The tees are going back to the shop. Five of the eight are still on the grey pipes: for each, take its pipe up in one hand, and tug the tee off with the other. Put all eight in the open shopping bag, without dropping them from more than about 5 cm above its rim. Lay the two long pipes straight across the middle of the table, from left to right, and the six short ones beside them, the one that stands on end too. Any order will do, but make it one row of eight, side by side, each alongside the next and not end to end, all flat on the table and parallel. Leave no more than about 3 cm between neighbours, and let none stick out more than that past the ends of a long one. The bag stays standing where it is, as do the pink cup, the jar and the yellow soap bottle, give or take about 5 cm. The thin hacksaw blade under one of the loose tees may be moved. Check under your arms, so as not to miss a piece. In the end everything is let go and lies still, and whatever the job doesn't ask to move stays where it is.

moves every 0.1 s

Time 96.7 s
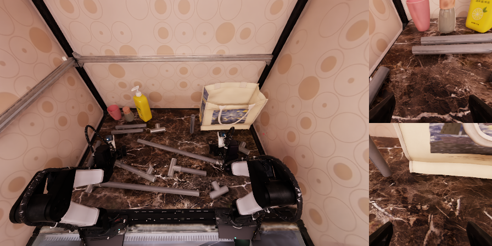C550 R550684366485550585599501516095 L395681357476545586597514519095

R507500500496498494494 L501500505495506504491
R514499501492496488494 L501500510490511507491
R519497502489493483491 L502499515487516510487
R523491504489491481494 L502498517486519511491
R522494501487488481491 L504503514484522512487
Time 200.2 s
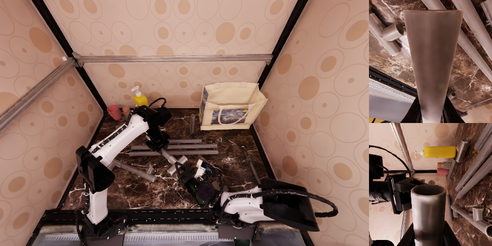C550 R490653316439501579500600498032 L473656333516598487570498572026

R516504489 L442500557520494520490
R515505491 L441501558521494521490
R512506493 L438502560523494522490
R511506494 L437502561523494523490
R511506494 L437501561523494523490
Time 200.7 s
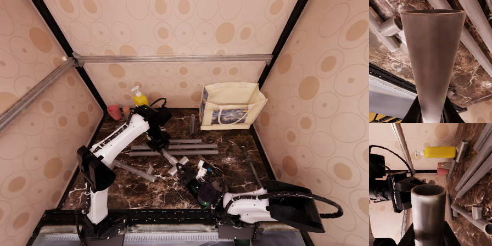C550 R492653315439502579500600498032 L474656332518597484570498571026

R511506494 L437502561523493523490
R511506494 L437501561523493522490
R511506494 L437502561524493522490
R511506494 L437502561524493522490
R511506494 L437502561524493522490
R510506494 L437502561524493523490
R510506494 L437502561524493523490
R511506494 L437502561524493522490
R500500500500500500490 L500500500500500500490
hold
L497500503
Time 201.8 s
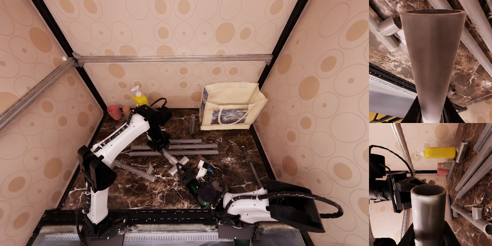C550 R492653315439502579500600498032 L475656332519597484570498571026

L496501506
L496501506
R508499492 L496501506
R516498484 L496501506
R515499484 L496501506
R517499483 L492501509503499502490
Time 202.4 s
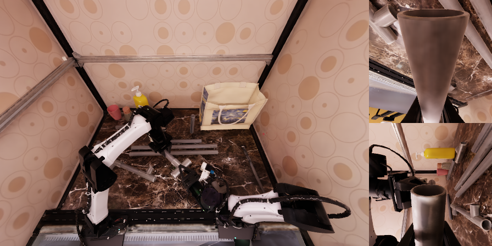C550 R494652313440502580501600498032 L478655329521596481571498570026

R516499484 L485502515505498504490
R517499483 L483503518506498505490
R514501488 L479504522508498507490
R511501490 L474505526509497509490
R510502490 L471506529510497510490
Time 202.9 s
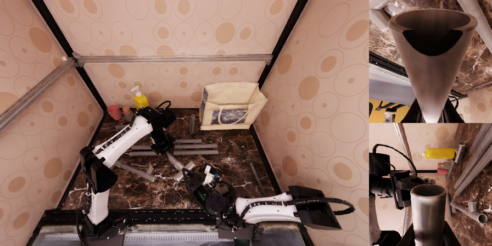C550 R498651308439502580501600498032 L482654325527593475572498570026

R511502489 L470507531511497510490
R511502489 L468507533512497511490
R511503490 L466508536513497512490
R511503490 L464509538514496513490
R510503491 L462510540515496514490
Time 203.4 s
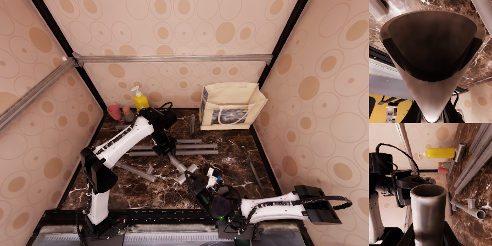C550 R501650305439501579500600499032 L485653322530591471573498569026

R508504494 L460510542516496515490
R506504496 L458511544516495515490
R505505497 L457511545517495516490
R505505497 L456511545517495516490
R505504497 L457511545517495516490
R505504497 L456511545517495516490
R505505497 L456511545517495516490
R505505497 L456511545517495516490
R504505497 L456511545517495516490
R505505497 L456511545517495516490
R504505497 L456511545517495516490
R504505497 L456511545517495516490
R505505497 L456511545517495516490
R496503501 L462505534517497515490
R487501505500501499490 L468499524518499515490
R476496509 L459498527518498515490
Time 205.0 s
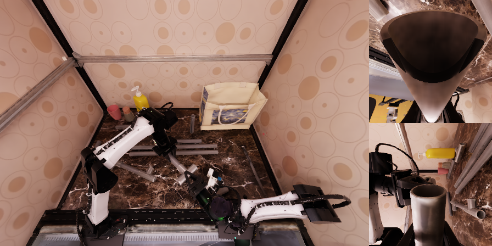C550 R500650305440502580501600498032 L484654323528592472573498568026

R469493512501501500490 L451495529518498514490
R464490513 L446490528521498515490
R463487513 L445487528524497517490
R463489513 L446485529527497519490
R463489514502498500490 L446485529529497520490
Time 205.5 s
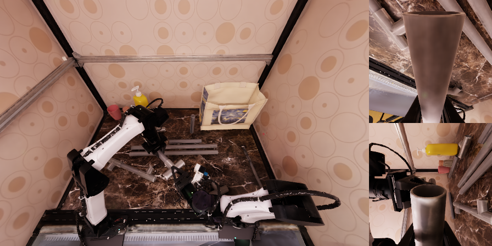C550 R485649310440502580501600498032 L469652328515598486573498568026

R463491515502499498490 L446487530529498520490
R465492514502499497490 L449487529527498520490
R475493510 L461488526523498516490
R479494509 L464489524521498515490
R481496509 L466490523520498514490
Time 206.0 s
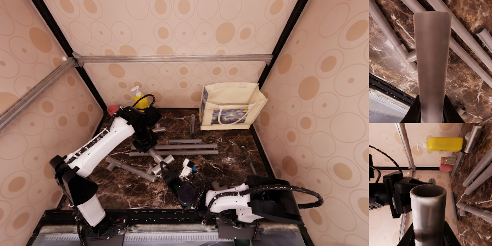C550 R474647315440502580502600499032 L458650332502600504573496568026

R481496509 L465489522519498514490
R483495508 L468488521518498513490
R487495506502500498490 L472488519517498512490
R489496505 L474489518516499511490
R490496505 L474489518515498511490
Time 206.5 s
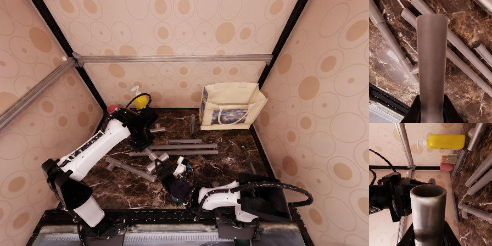C550 R468646317440502580503600499032 L451650335494599514573495568026

R490496505 L475488517515498511490
R490496505 L475488517515498511490
R490496504 L475488517515498511490
R493496503 L477488516514498510490
R495496502 L480489515512498509490
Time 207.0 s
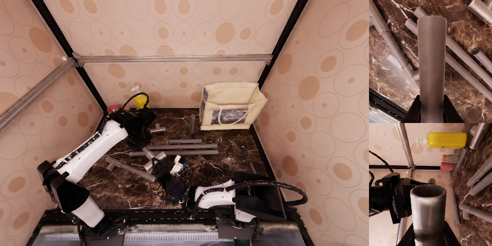C550 R465646319440502580503600500032 L448649337491598518573494568026

R498497502 L482489514511498508490
R498497502 L483490513511499508490
R498497502 L483490513511499508490
R498497501 L483490512511498508490
R499497501 L483489512510498508490
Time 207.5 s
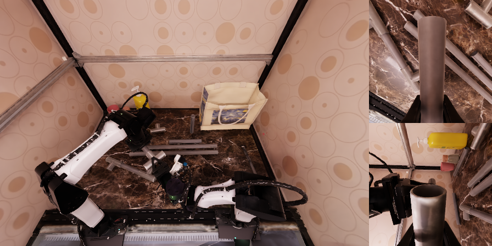C550 R464645319441502580503600500032 L448649337491597521573492568026

L484491511508498508490
L486494510507499508490
R500502499 L487496509506499508490
R501502499 L487496509506499508490
R501502498 L487496509505499508490
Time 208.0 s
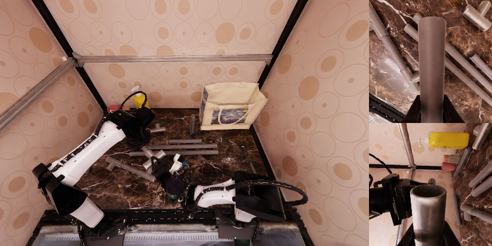C550 R464644319440501580503600501032 L447648338491597523573491568026

R501502498 L487496509505499508490
R501502498 L487496509505499508490
R501502498 L487496509505499508490
R501502498 L487496509505499508490
R501502498 L487496509505499508490
R501502498 L487496509505499508490
R501502498 L487496509505499508490
R506504489 L487496509505499508490
R512505480 L487496509505499508490
R520507471 L487496509505499508490
R527508464 L486496510506498507490
R530508461 L482495515507497508490
R531507460 L475493521509496509490
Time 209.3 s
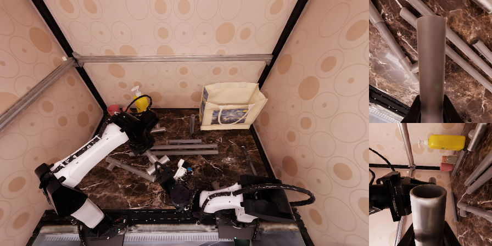C550 R469646314441502581505600501032 L452649332495598518576492565026

R532505459 L468490528512494511490
R534504459 L461489535515493514490
R535503459 L454488541518492517490
R534499467 L463489533514493513490
R526496491499506503490 L499496501502501503490
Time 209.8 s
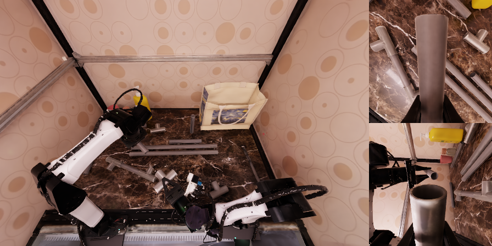C550 R479645296436501577504600502032 L438647344478592532570493571026

R523500496499506501490 L518501488496504495490
R520503494500505500490 L517502487494503493490
R520502492500504500490 L512503489494501493490
R518501494500503500490 L509503490494500493490
R516499497499503501490 L507504491494500494490
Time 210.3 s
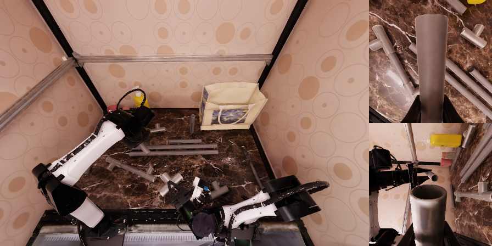C550 R484645293438500579503600502032 L442646343479592532573493568026

R514500498499503500490 L506504493495500495490
R513502497 L504503496497500497490
R513504497 L503502498
R513504497
R511504498
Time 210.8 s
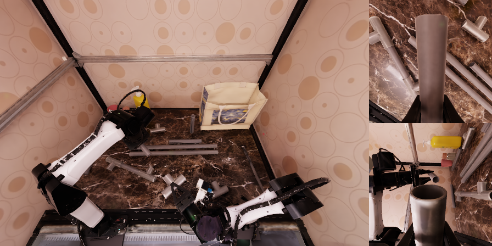C550 R488643291439500579502600502032 L443647340484595528573492568026

R509504500
R507505502
R506504502
R505504502
R505504502
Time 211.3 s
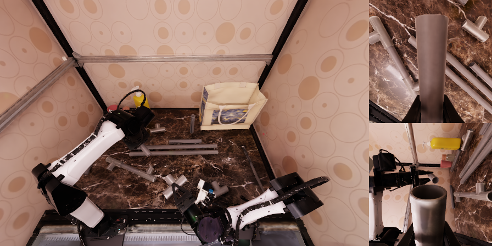C550 R489643291440501580503600502032 L443647340484595528573492568026

R504503501
R503502501
hold
hold
hold
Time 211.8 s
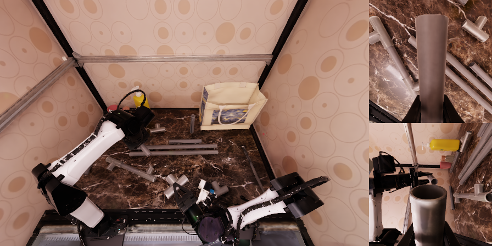C550 R490644291440501580503600501032 L443647340484595528573492568026

hold
R505496509501501497490 L507504502500508501490
R510493519502503493490 L514509502499515501490
R515488529502504489490 L521513502499522501490
R515488533503504485490 L525517501498527501490
